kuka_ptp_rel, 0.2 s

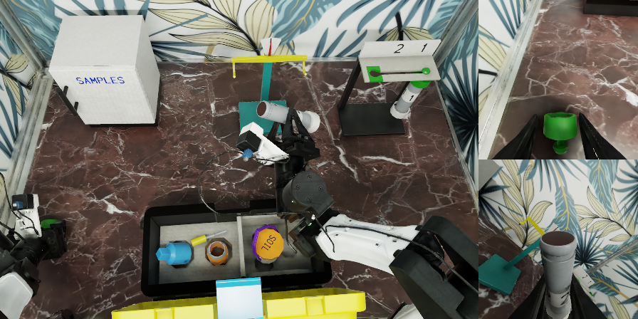R joints 43 96 39 68 41 -60, 394 -98 239, 99 1 13, -10 -61 79, 32. L joints 41 68 14 6 22 25, 244 428 25, 71 10 -70, 13 -99 -1, 59. Camera -3 -2 843, 45 0 -89, -1 -100 0

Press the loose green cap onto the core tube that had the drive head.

R: GRIP(15.3)
L: PTP_REL {A1 -0.22, A2 -0.20, A3 0.01, A4 -0.21, A5 -0.12, A6 -0.16}
L: GRIP(58.2)
